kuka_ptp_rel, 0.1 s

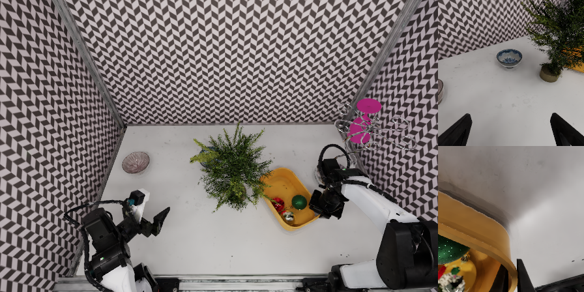R joints 3 84 55 -62 0 34, 230 -291 66, -2 1 -100, -52 -86 0, 8. L joints 33 28 25 -33 60 32, 217 270 194, 81 -50 -31, -53 -85 0, 86. Camera -95 52 881, 62 2 -78, 0 -100 -2

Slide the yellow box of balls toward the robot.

R: PTP_REL {A1 -1.30, A2 -0.55, A3 -0.54, A4 -0.09, A5 -0.06, A6 -7.13}
R: GRIP(0.0)
L: GRIP(84.7)
